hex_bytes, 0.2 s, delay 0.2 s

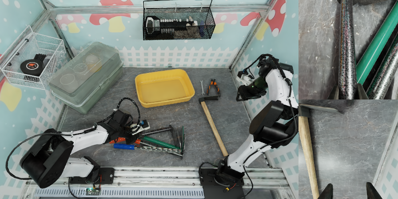R 479 656 463, -3 99 16, 98 0 18, 41. L -43 792 320, 65 74 16, 26 -2 -97, 22. Camera 829, 0 82 57, 100 0 0

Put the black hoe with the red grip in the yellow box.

7F880B80A7FD7EC80B91092382267D7F17D57E6FFF
